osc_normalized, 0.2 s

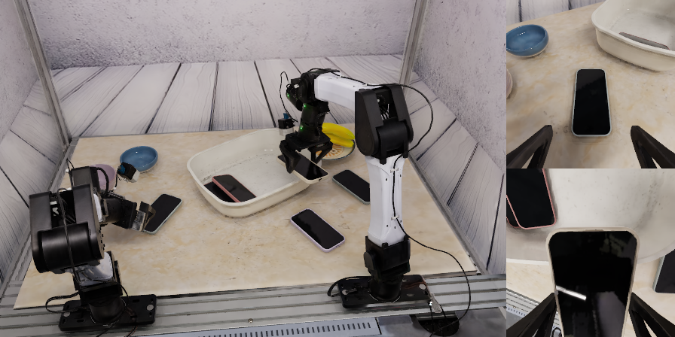R 339 -172 145, 1 11 -99, 45 -89 -10, 76. L 268 268 89, 70 -42 -58, -51 -86 2, 86. Camera -614 38 865, 79 -6 -60, -9 -100 -1

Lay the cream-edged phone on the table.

[-0.171, -0.276, -0.021, -0.033, -0.023, 0.012, 0.20, 0.000, 0.000, 0.000, 0.000, 0.000, 0.000, -1.00]
